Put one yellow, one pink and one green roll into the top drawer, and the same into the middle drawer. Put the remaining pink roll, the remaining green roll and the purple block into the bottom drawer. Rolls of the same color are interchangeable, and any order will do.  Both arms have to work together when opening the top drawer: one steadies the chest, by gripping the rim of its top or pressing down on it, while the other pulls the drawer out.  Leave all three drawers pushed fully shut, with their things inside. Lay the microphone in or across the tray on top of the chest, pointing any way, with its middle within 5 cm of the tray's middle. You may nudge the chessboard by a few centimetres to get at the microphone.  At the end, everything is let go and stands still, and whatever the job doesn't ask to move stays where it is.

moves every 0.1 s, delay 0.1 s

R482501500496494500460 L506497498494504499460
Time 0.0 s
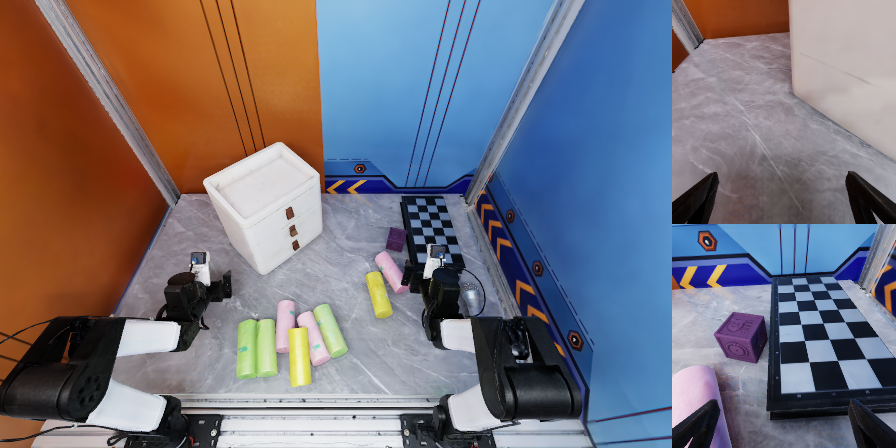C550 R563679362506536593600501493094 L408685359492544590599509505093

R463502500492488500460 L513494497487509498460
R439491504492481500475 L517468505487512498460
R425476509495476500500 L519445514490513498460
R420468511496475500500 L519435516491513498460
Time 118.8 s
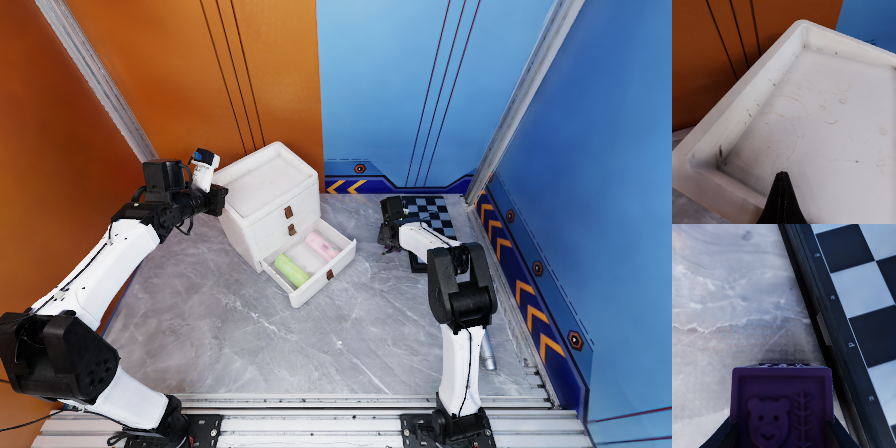C550 R547691393517583552595500470048 L427630388527550582595502467000

R495476478493497500460 L499516497494500501500
R479458472493489501490 L498516497494499501500
R465441469494482501490 L498516497494499501500
R442431474500471502490 L499516497494500501500
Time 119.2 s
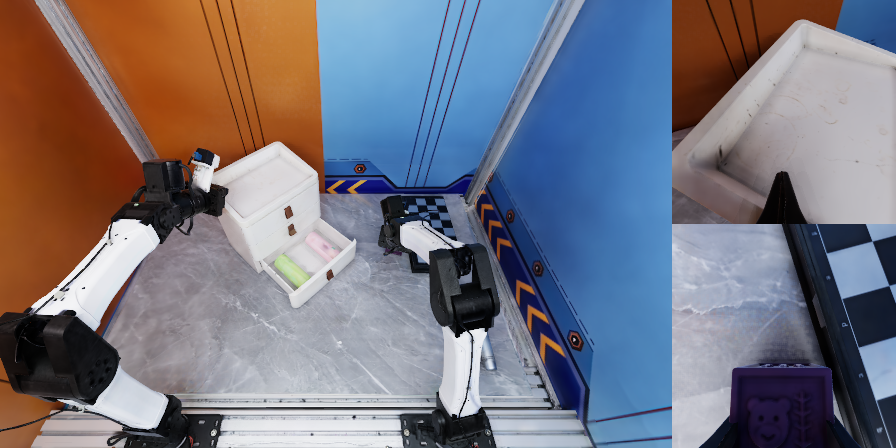C550 R546689388515587546596497474048 L427630388527550582595502467000

R425429479504463503490 L498516497494499501500
R417439479505459504490 L499516497494500501500
R416449478504458503490 L499516497494500501500
R416459478503458503490 L499516497494500501500
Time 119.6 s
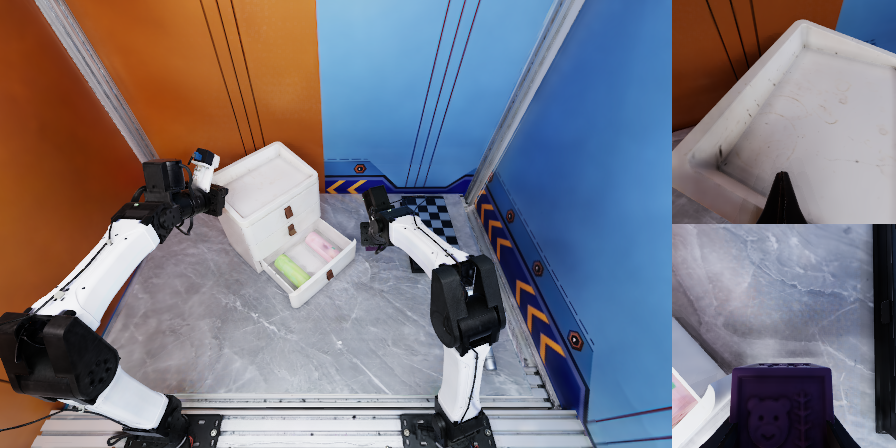C550 R525674381497588548600499508048 L427630388527550582595502467000

R415463478504458504490 L499516497494500501500
R398467477503455507490 L499516498494500501500
R389475476502453508490 L499515499495500500500
R408487484503461506490 L499514498495500500500
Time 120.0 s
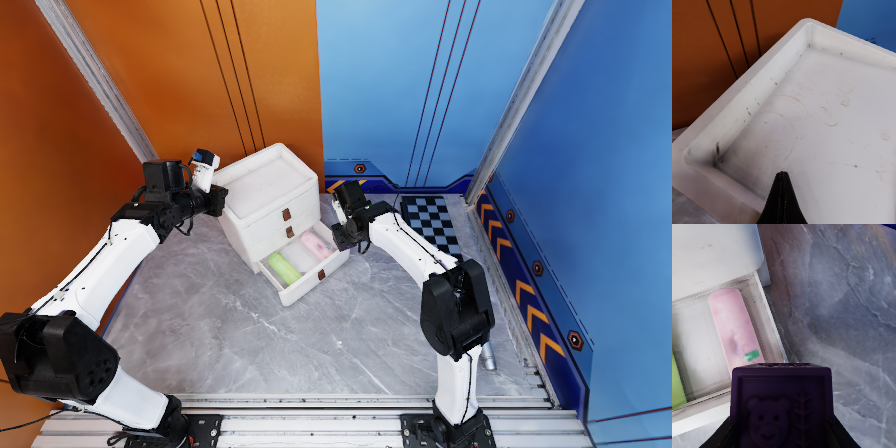C550 R500665376477586545589500546048 L427630388527551582595501467000

R427495491504468505490 L499515498495500500500
R449505499506478505490 L499515499495500500500
R462510506508486506490 L499515498495500501500
R476521507507492506490 L499515498495500501500
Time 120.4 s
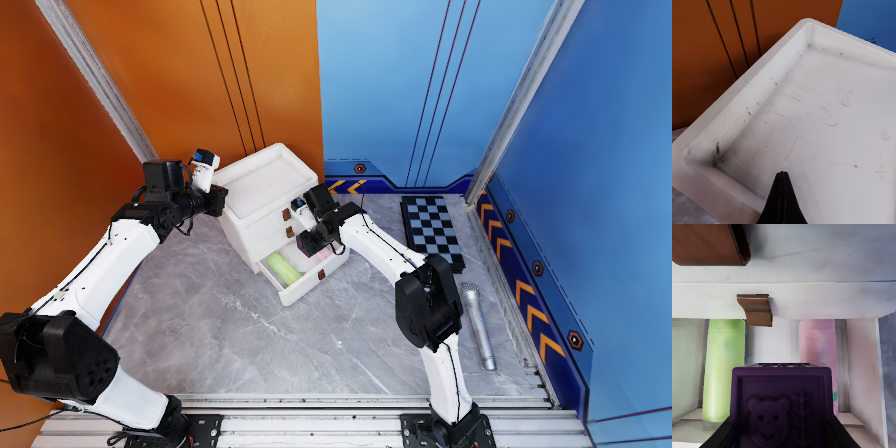C550 R479668373461585537571502570048 L427630388527551582595501467000

R483532505506495506490 L499515499495500500500
R488536501504497504490 L499515499495500500500
R489533502503497504490 L499515498495500500500
R492523502503499502490 L499515498495500501500
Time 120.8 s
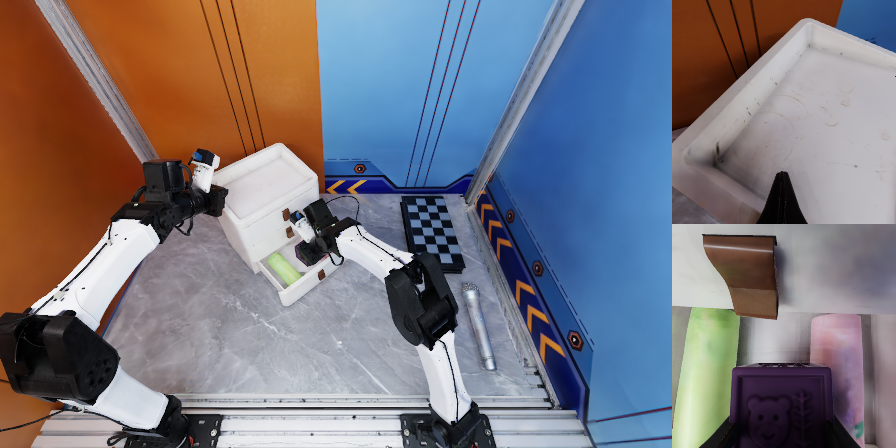C550 R478682373460584536569502573048 L427630388527551582595501467000

R497519502502501500490 L499515499495500501500
R497509501 L499515499495500500500
R497504500 L499515499495500500500
R497504499 L499515499495500500500
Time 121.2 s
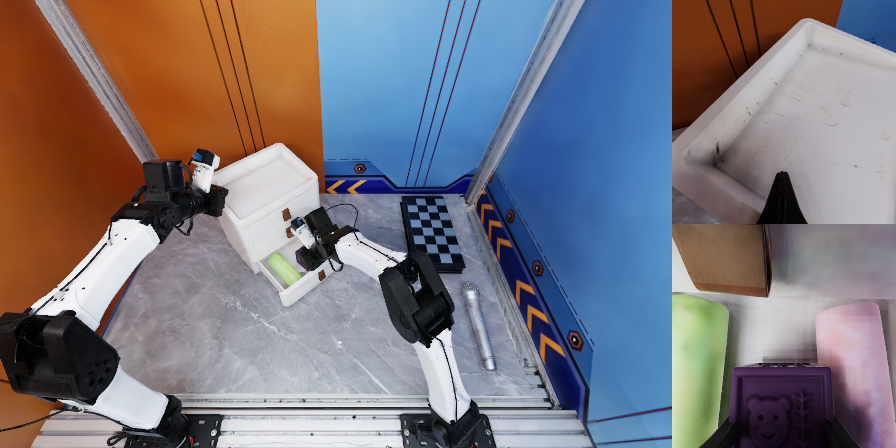C550 R477687373459584537569502573048 L427630388527551582595501467000

R497504498 L499515499495500501500
R498504498 L499515498495500501500
R498504498 L499515499495500500500
R498503497 L499515499495499500500
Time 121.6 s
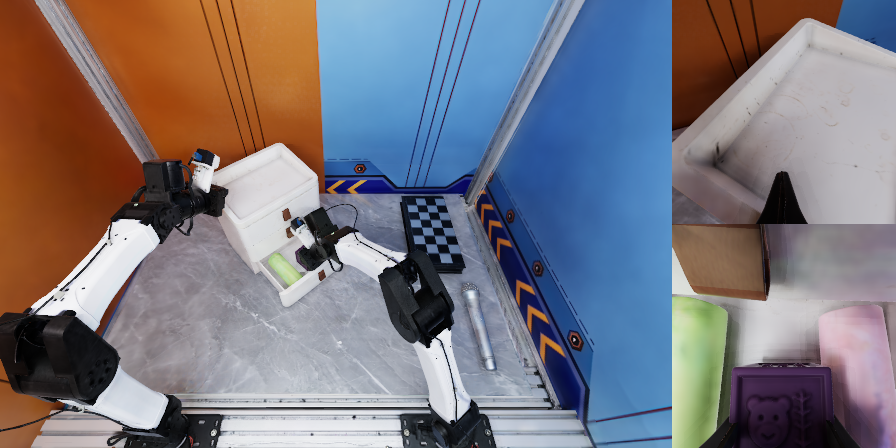C550 R477687373459583537569501572048 L427630388527551582595501467000

R499503497 L499515499495500500500
R499503497 L499515499495500501500
R500503498 L499515499495500501500
R501502498 L499515499495500500500
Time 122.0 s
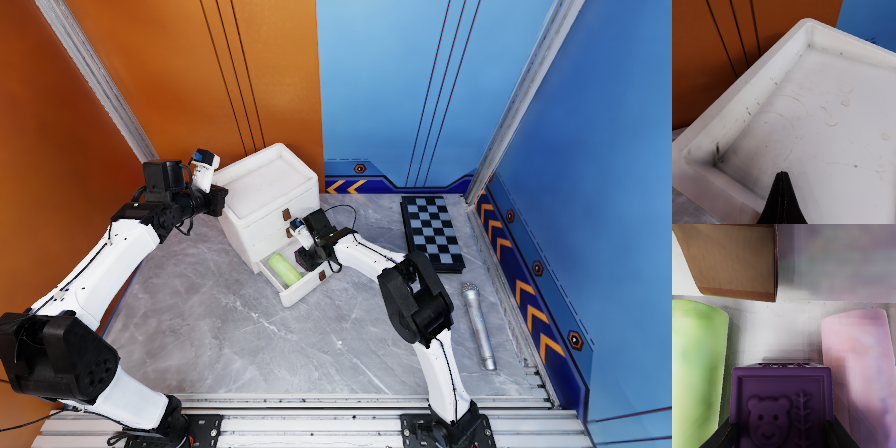C550 R477688373460583538569501572048 L427630388527551582595501467000

R501502499 L499515499495500500500
R501502499 L499514498495500500500
L499515499495500501500
L499515499495500501500
L499515499495500500500
L499515499495500500500
L499515499495500500500
L499515498495500501500
L499515499495500501500
L499515499495500501500
R501499499500500500514 L499515499495500500500
R501499499500500500513 L499515499495499500500
R505486493498500499512 L499515499495500500500
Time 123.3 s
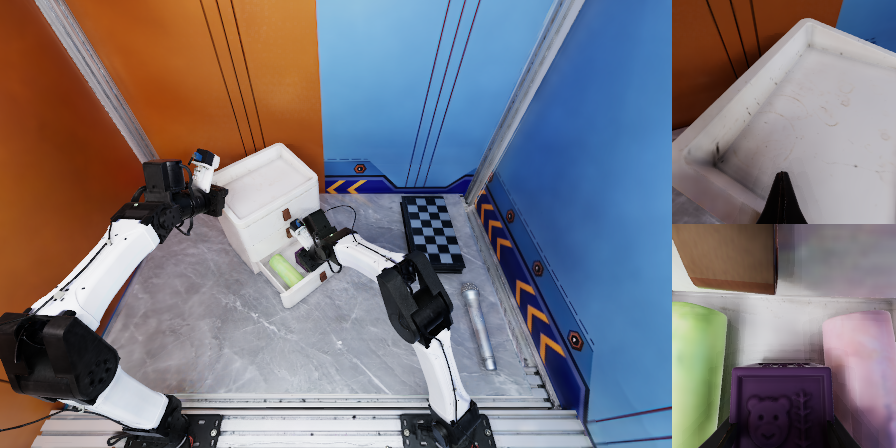C550 R477688373460584537569501572054 L427630388527551582595501467000

R510472486496499498500 L499515499495500501500
R512452484499500501500 L499515499495500501500
R510428487505500505500 L499515498495500501500
R513422484511501511500 L499515499495499500500
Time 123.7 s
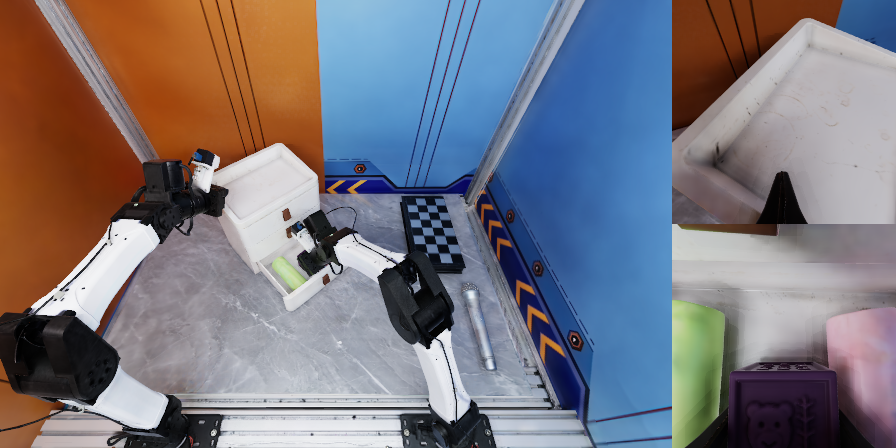C550 R480688369463587533570502572060 L427630388527551582595501467000

R512427484517502516500 L499515499495499500500
R518454475518502518500 L499515499495499501500
R519473474519503519500 L499515499495499501500
R518493478519504519500 L498515499495499501500
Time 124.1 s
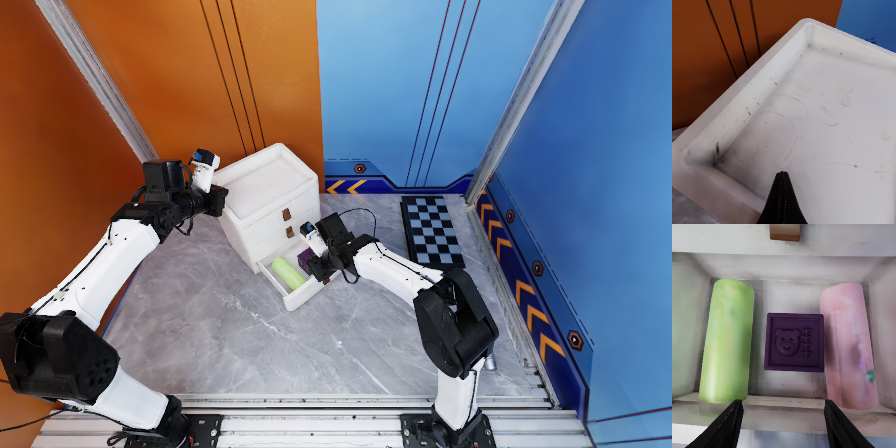C550 R487677358458582540570501572060 L427630388528551582594501467000

R514502486519505518500 L498515499495499501500
R506511499514505514500 L498515499495499501500
R495503515514505512500 L498515499495499501500
R474480541518505515500 L498515499495499501500
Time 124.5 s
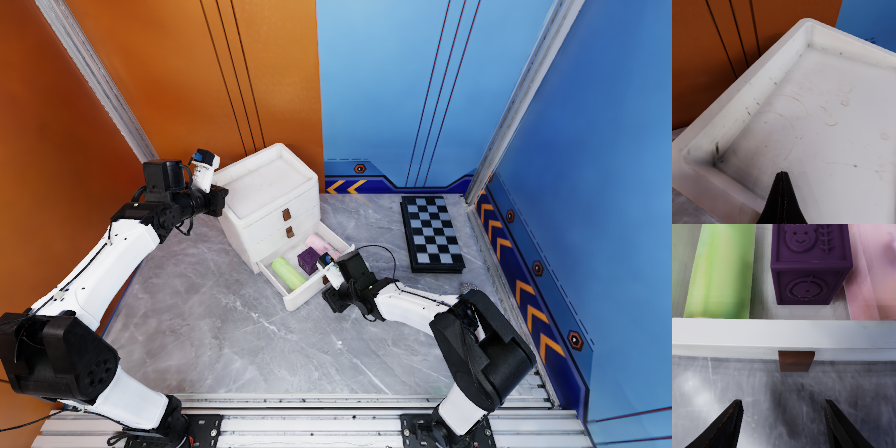C550 R496690346455577544572502570060 L427630388528551582594501467000

R462476554519504515500 L498515499495499501500
R452473562520503518500 L498515499495499501500
R445464568524503521500 L498515499495499501500
R443458566526502522500 L499515499495499501500
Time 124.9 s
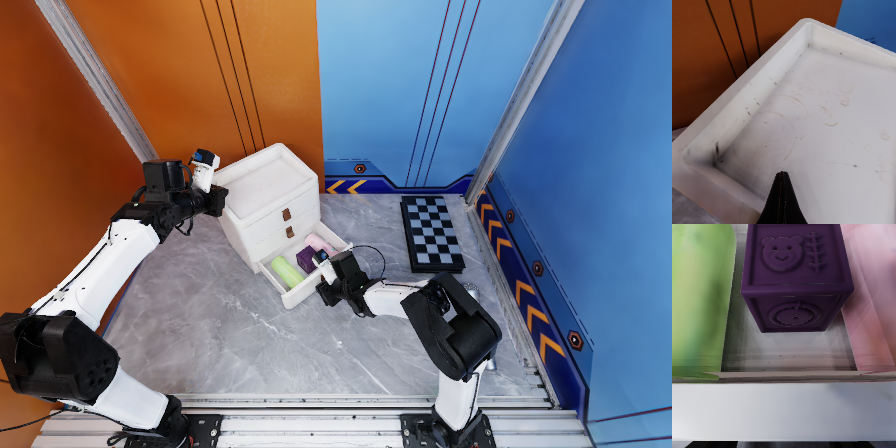C550 R489696356452571551574501568060 L427630388528551582594501467000

R445456563525502523500 L499515499495499501500
R451456557523502521500 L498515499495499501500
R456457551521502520500 L498515499495499501500
R463458544519502518500 L498515499495499501500
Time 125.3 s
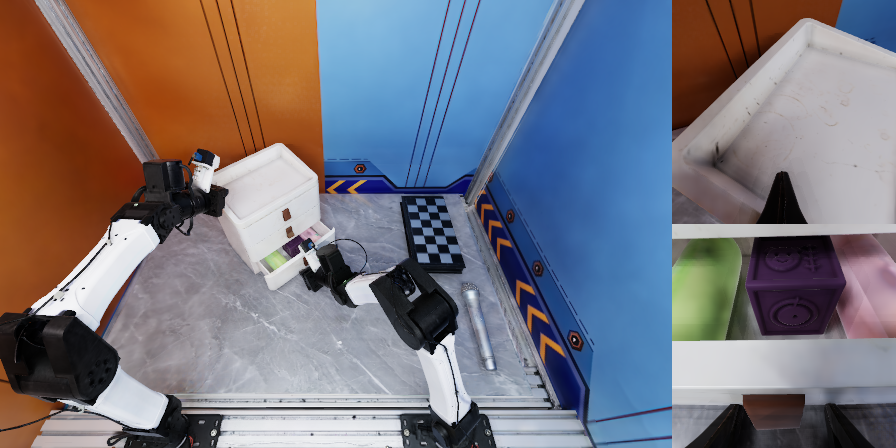C550 R475697371444557560574501568060 L427630388528551582594501467000

R468459539518502516500 L498515499495499501500
R472463530515500513500 L498515499495499501500
R475467523512498511500 L498515499495499501500
R481468517510498510500 L498515499495499501500
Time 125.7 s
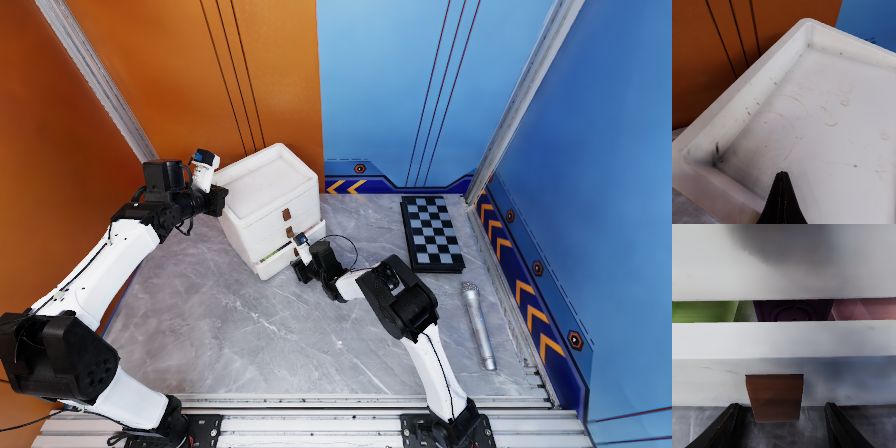C550 R468697379441548564574500568060 L427630388528551582594501467000

R485468513509498509500 L498515499495499501500
R487468510509499508500 L499515499495499501500
R488468510508499508500 L498515499495499501500
R488468510508499508500 L498515499495499501500
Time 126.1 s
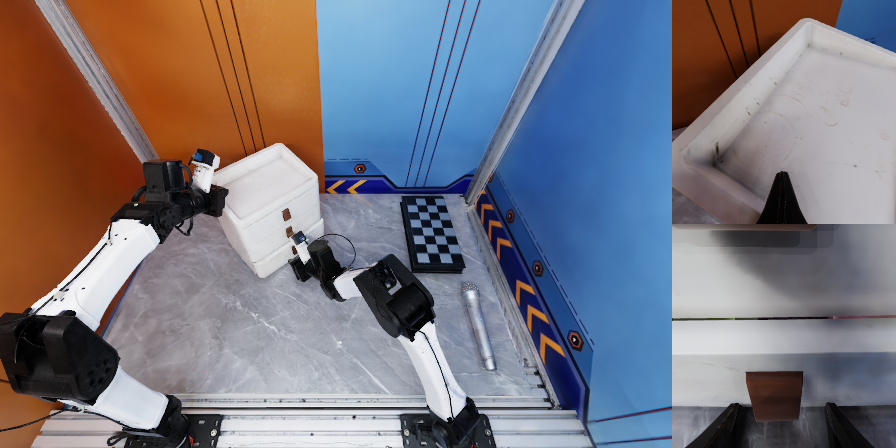C550 R467697380440547565574500568060 L427630388528551582594501467000

R488468510508499508500 L498514499495499501500
R489470509508499508500 L498515499495499501500
R491476506506499506500 L498515499495499501500
R495484503504499504500 L498514499495499501500
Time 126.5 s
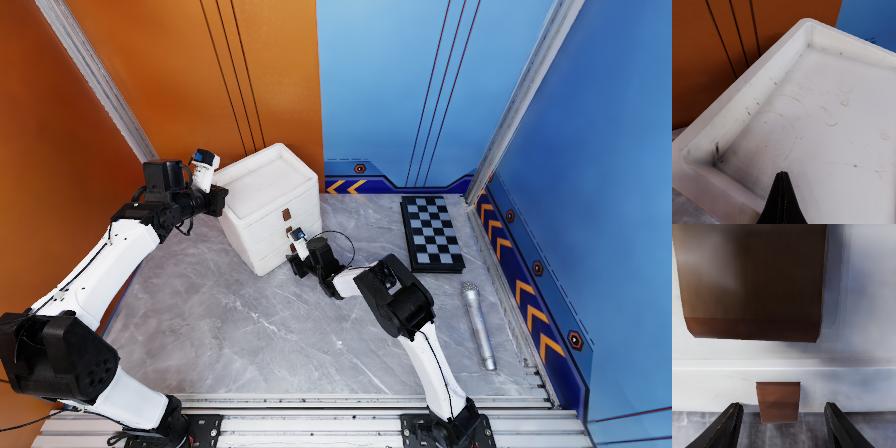C550 R465692382438541567573500568060 L427630388528551582594501467000

R498492501 L499515499495499501500
R499495500 L499515499495499501500
R499495500 L498515499495499501500
R513488490503503503500 L498515499495499501500
R527481481505506504500 L498515499495499501500
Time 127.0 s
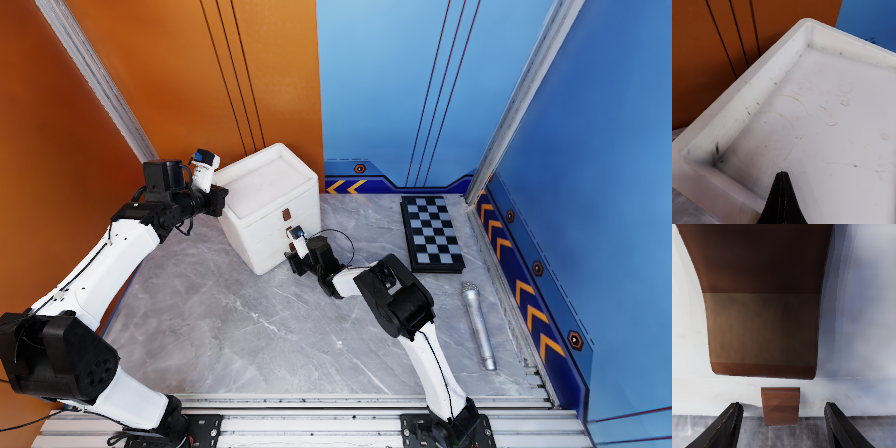C550 R464691383437539567573500568060 L427630388528551582594501467000

R546478467504510504500 L498515499495499501500
R556471462503513503500 L498515499495499501500
R566467462503515503500 L498515499495499501500
R573469462503516502500 L499515499495499501500
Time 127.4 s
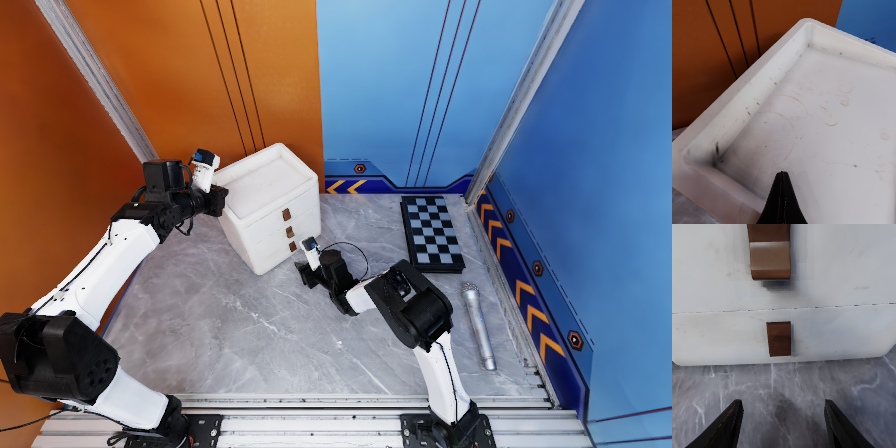C550 R476688371440537571577501564060 L427630388528551582594501467000

R579481461500516499500 L498515499495499501500
R584491461497517497500 L498515499495499501500
R585499459494516495500 L498515499495499501500
R583504454492515494500 L498515499495499501500
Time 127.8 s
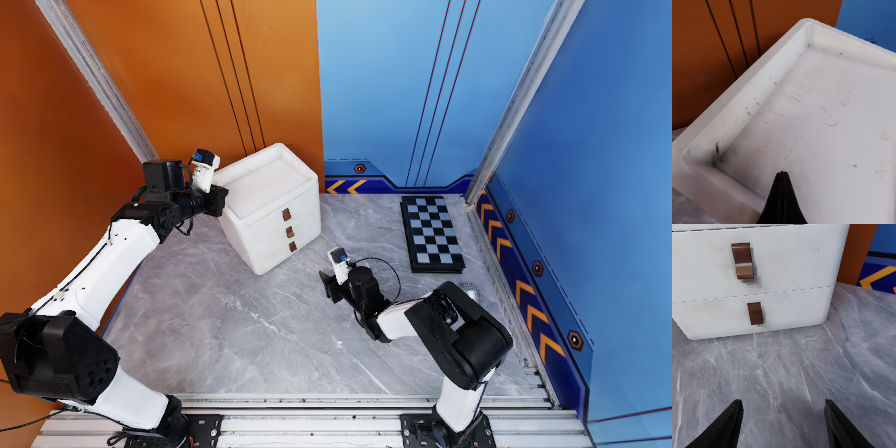C550 R497680357449536578584502554060 L427630388528551582594501467000

R579509450490512493500 L498515499495499501500
R576514447489510493500 L498514499495499501500
R573519446487508493500 L499515499495499501500
R569524444485506493500 L499515499495499501500
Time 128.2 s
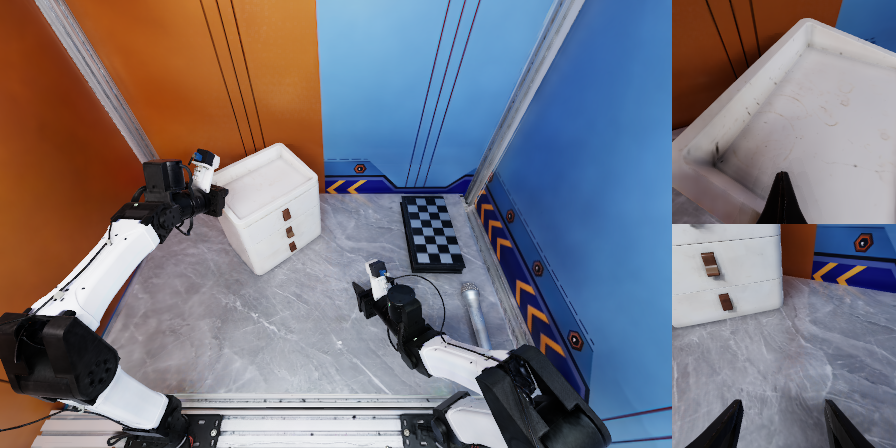C550 R521673344459536584590502543060 L427630388528551582594501467000

R562525444485504494500 L498514499495499501500
R556528443484502495500 L498514499495499501500
R551530446484501496500 L498515499495499501500
R546533448485500498500 L498514499495499501500
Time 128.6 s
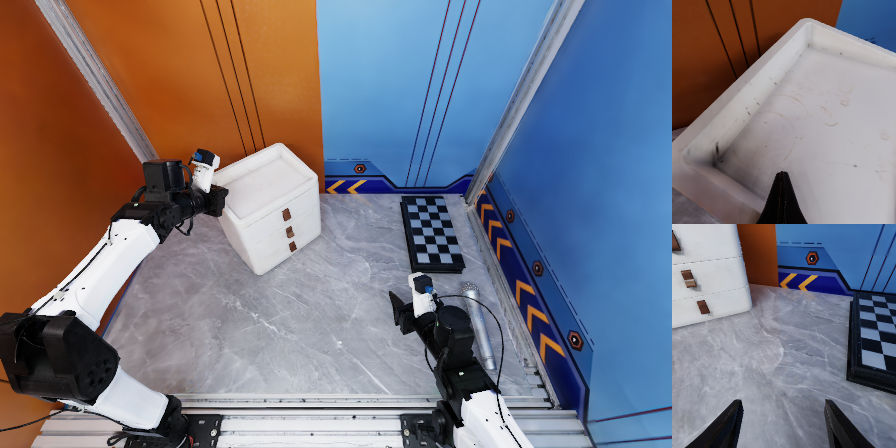C550 R543665332469530590595500532060 L427630388528551582594501467000

R538535454486499499500 L498515499495499501500
R529530459489497501500 L498515499495499501500
R522524464493495501500 L499515499495499501500
R520515468498495500500 L498515499495499501500
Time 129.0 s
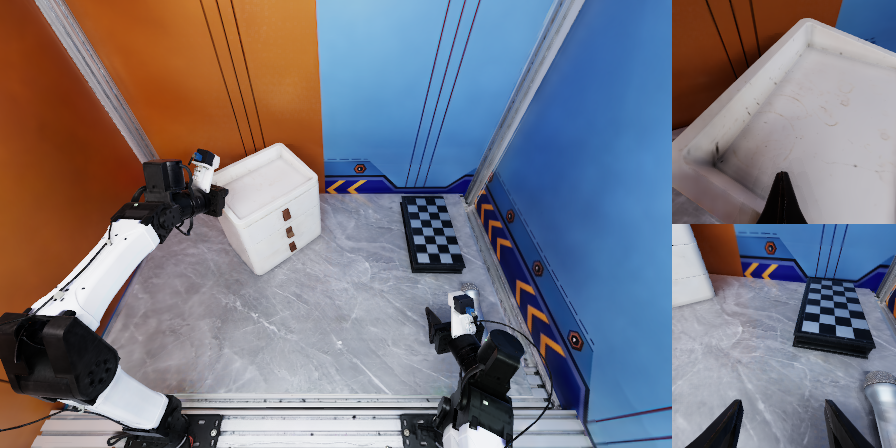C550 R564668321484534592598497518060 L427630388528551582594501467000

R521512471501496499500 L498515499495499501500
R521512474502497499500 L498515499495499501500
R521513476503499499500 L498515499495499501500
R521512478504500499500 L498514499495499501500
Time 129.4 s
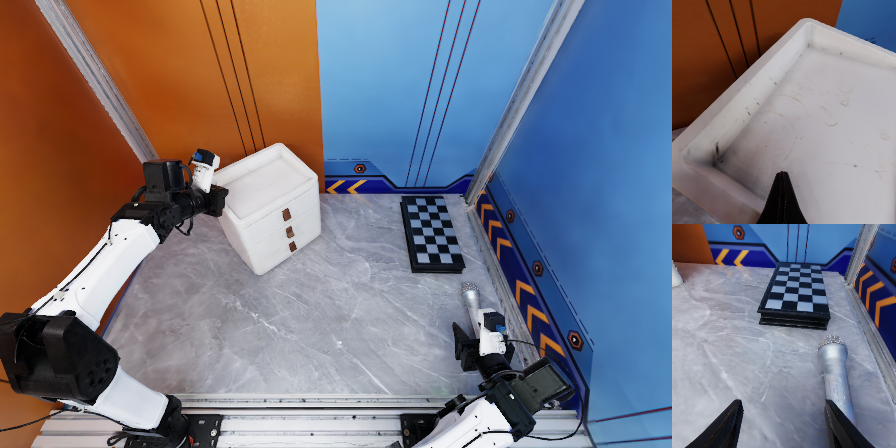C550 R580672313494538592600497508060 L427630388528551582594501467000

R521511479504501499500 L498515499495499501500
R522511480503502500500 L499515499495499501500
R521512481502503501500 L499514499495499501500
R520513481500505504500 L498515499495499501500
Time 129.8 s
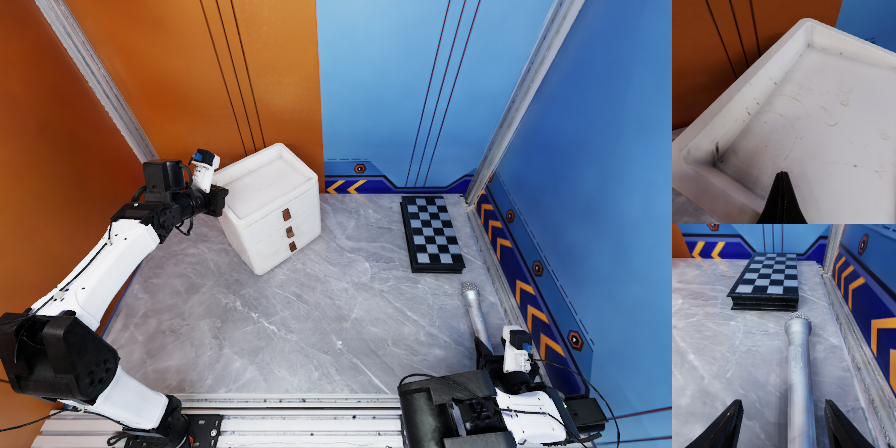C550 R593677306500538592600497501060 L427630388528551582594501467000

R507508488500503504500 L498515499495499501500
R496503494501501504500 L498515499495499501500
R488501498501499505500 L498515499495499501500
R487501499501500507500 L498515499495499501500
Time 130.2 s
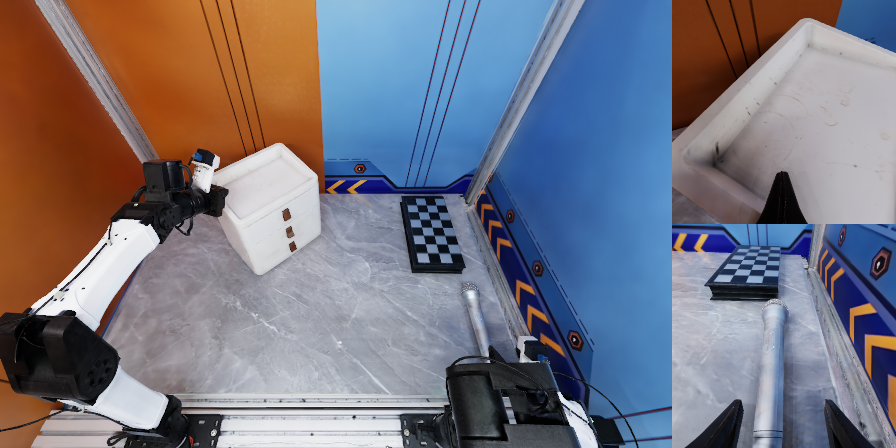C550 R599680302504539592600494498060 L427630388528551582594501467000

R487501499501500508500 L498515499495499501500
R486500499501501509500 L498514499495499501500
R486500500501501509500 L498515499495499501500
R487500501501500509500 L499515499495499501500
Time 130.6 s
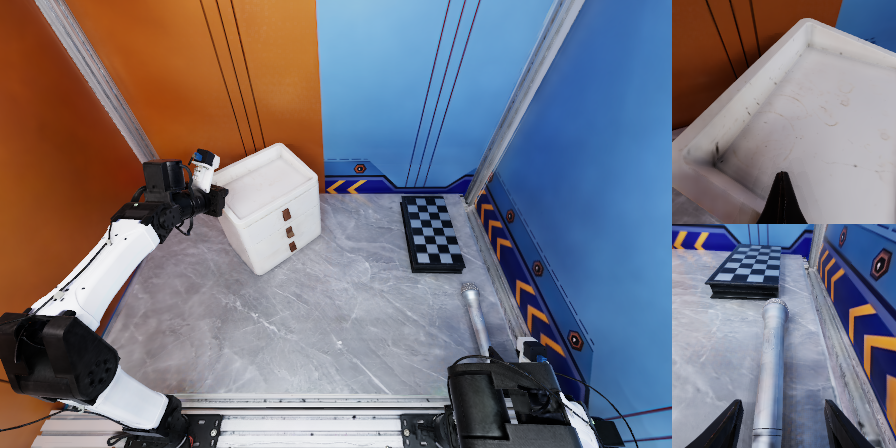C550 R599680302504539592600494498060 L427630388528551582594501467000

R489501501501500507500 L499515499495499501500
R490502501501500507500 L498515499495499501500
R493501501501500505500 L498514499495499501500
R496501500 L498515499495499501500
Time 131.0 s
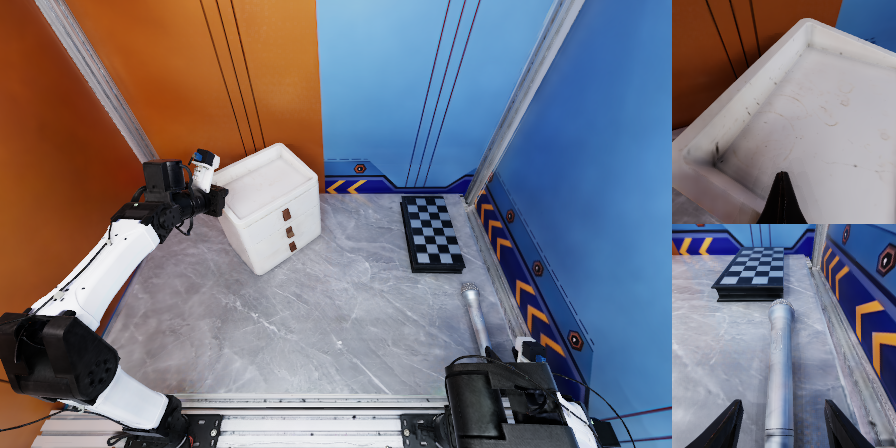C550 R597680302502538592600499498060 L427630388528551582594501467000

L498515499495499501500
L498515499495499501500
L498515499495499501500
L498515499495499501500
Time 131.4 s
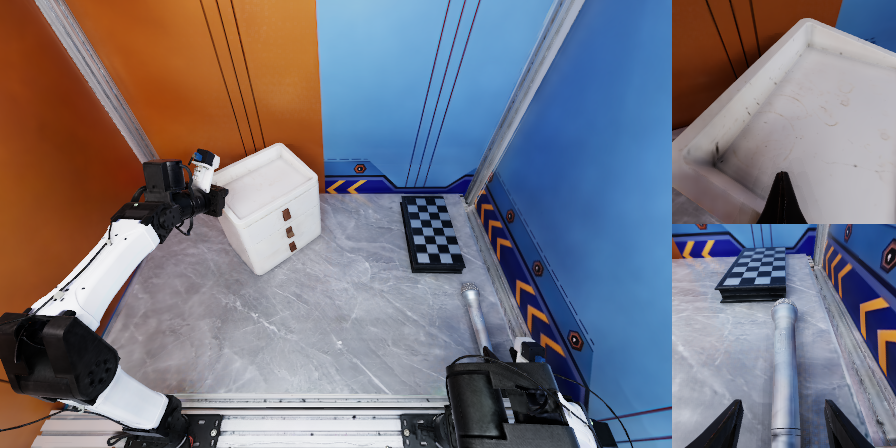C550 R596680302501538592600502498060 L427630388528551582594501467000

L498515499495499501500
L498515499495499501500
L499515499495499501500
R509509506500501497500 L499515499495499501500
R517520512499502494500 L498515499495499501500
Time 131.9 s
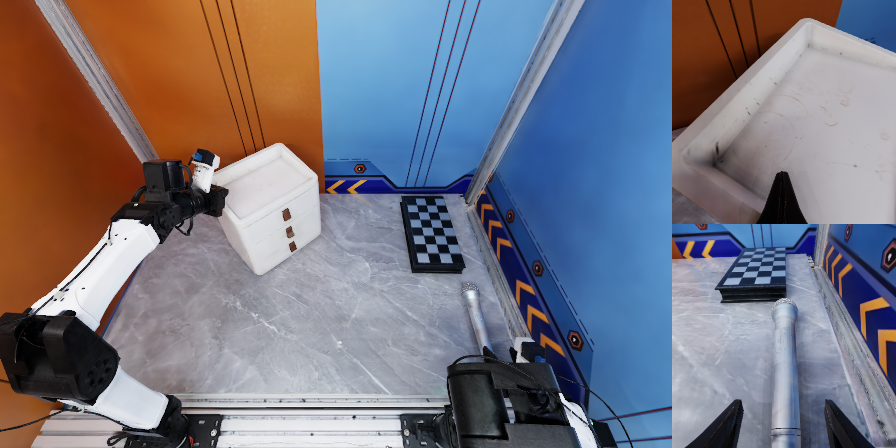C550 R596680302502538592600501498060 L427630388528551582594501467000

R518527516498502494500 L497515499495499501500
R519527519498502494500 L498515499495499501500
R519522517498503493500 L499515499495499501500
R517520516498503493500 L498514499495499501500
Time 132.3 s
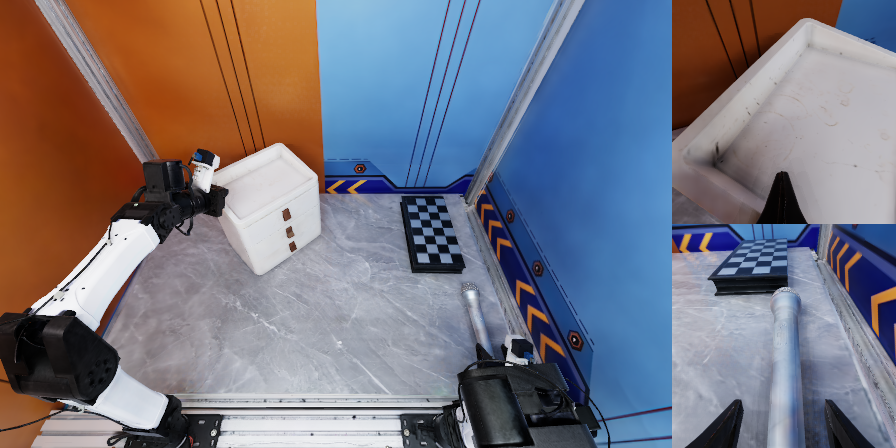C550 R596689307500538592600503499060 L427630388528551582594501467000

R511515513499502495500 L498515499495499501500
R504511511500500497500 L498515499495499501500
R506505507500500497500 L498515499495499501500
R507501504499500496500 L498515499495499501500
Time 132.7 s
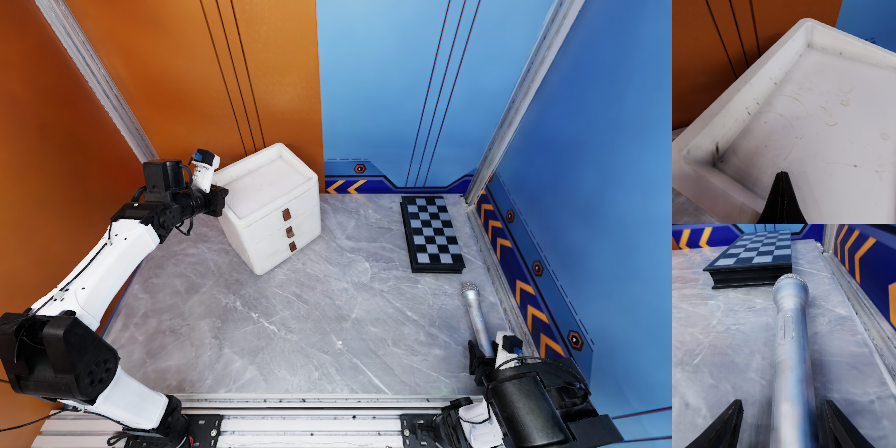C550 R594694310498538593600505500060 L427630388528551582594501467000

R509499503499501495500 L498515499495499501500
R508499502499501495500 L499515499495499501500
R508499502499501495500 L499515499495499501500
R506500502499500496500 L498514499495499501500
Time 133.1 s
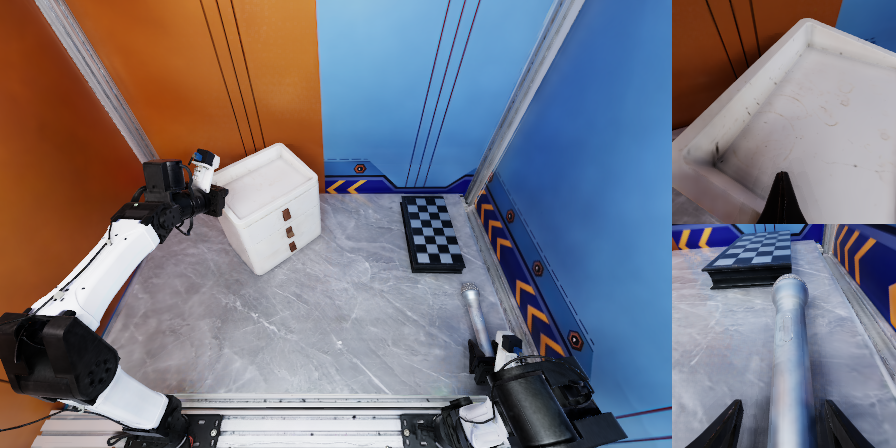C550 R595695311498537593600504500060 L427630388528551582594501467000

R505500501499500497500 L498515499495499501500
R504501501 L498514499495499501500
R503501500 L498515499495499501500
R503500500 L498514499495499501500
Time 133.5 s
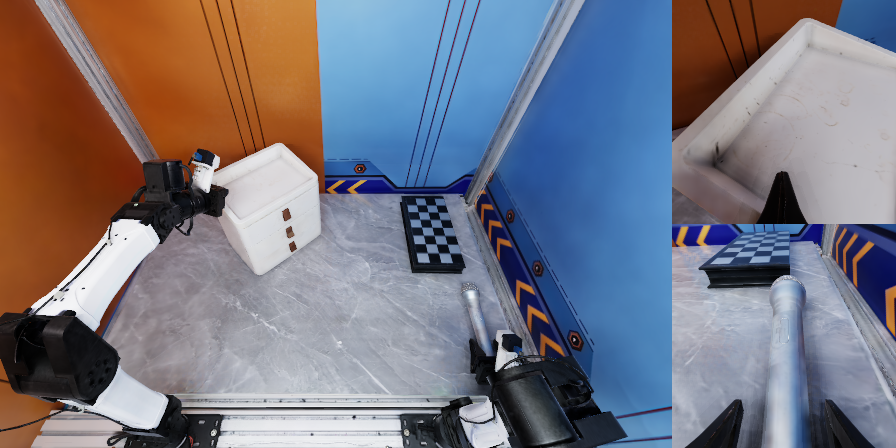C550 R596694311499538593600502500060 L427630388528551582594501467000

L498515499495499501500
L498515499495499501500
L498515499495499501500
R500500500500500500460 L498515499495499501500
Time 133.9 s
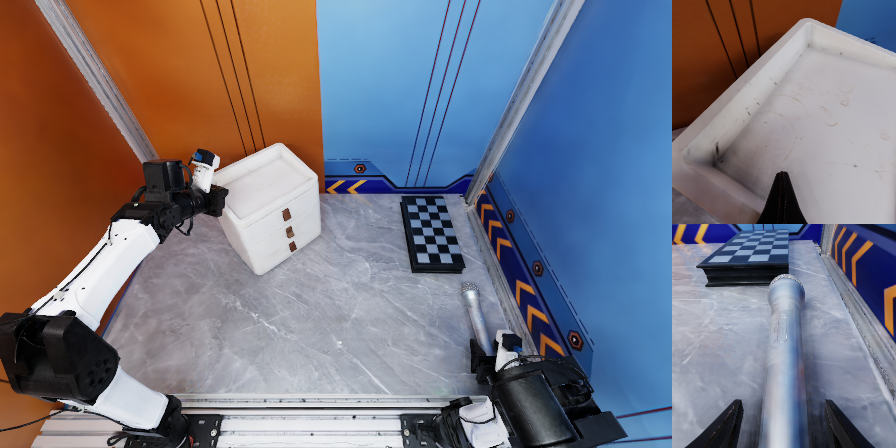C550 R596695311499538593600501500060 L427630388528551582594501467000

R499500500500500501460 L499515499495499501500
R499500500500500501460 L499515499495499501500
R499500500500500501473 L498515499495499501500
R491495496501498503473 L498515499495499501500
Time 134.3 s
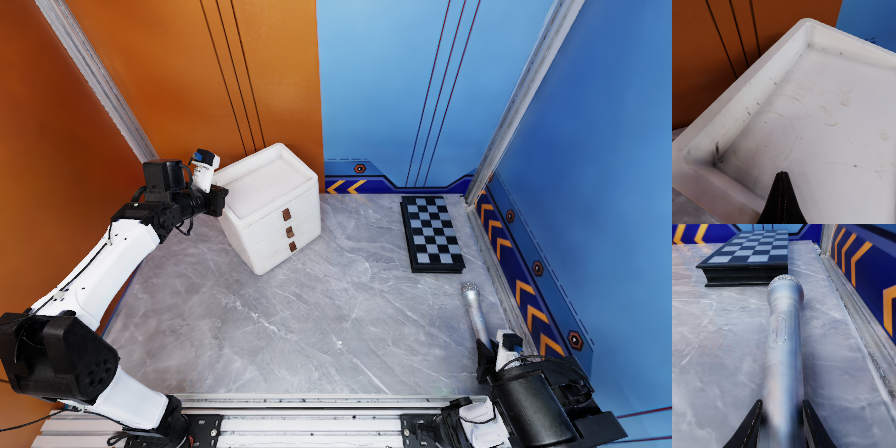C550 R596694311500538593600501500028 L427630388528551582594501467000

R483490493502496506473 L498515499495499501500
R483480489503496505490 L498514499495499501500
R484472486504497504490 L498515499495499501500
R486464488506498504490 L498515499495499501500
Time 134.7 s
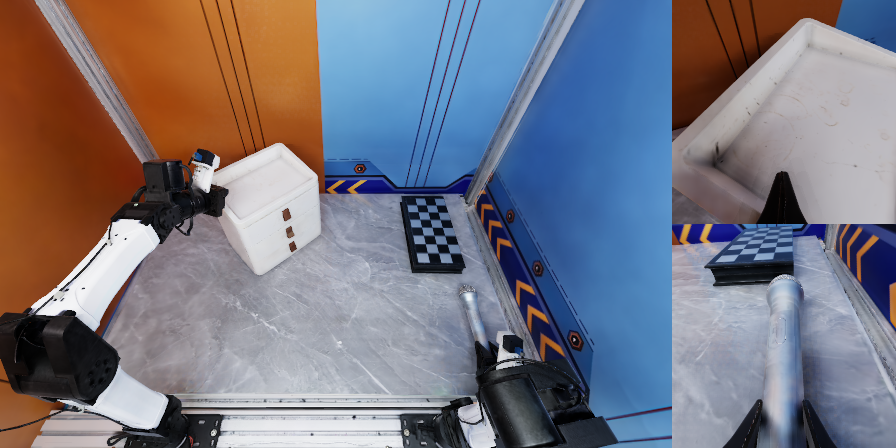C550 R595693309497540591600504501028 L427630388528551582594501467000

R484459492507498505490 L499515499495499501500
R477461501506497506490 L498515499495499501500
R473464509505496506490 L498515499495499501500
R470467518505496503490 L498514499495499501500
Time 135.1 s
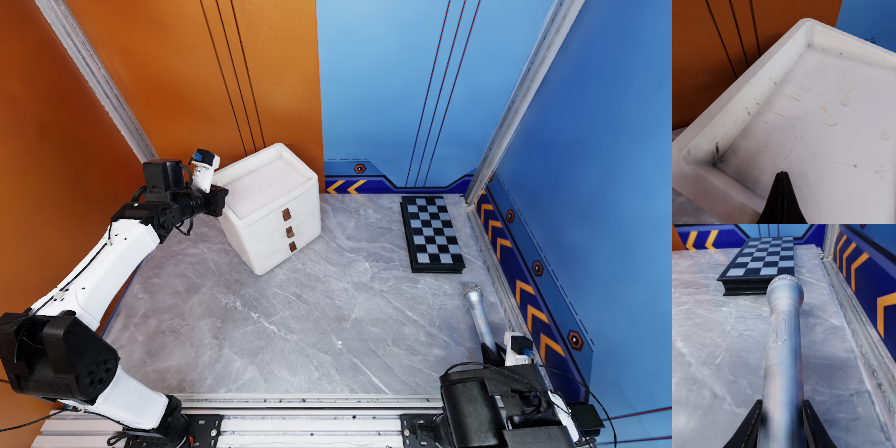C550 R593683306498541591600502502028 L427630388528551582594501467000

R469471525504496503490 L499514499495499501500
R466473528504497503490 L498515499495499501500
R469475529504498503490 L498514499495499501500
R468469533507499502490 L498515499495499501500
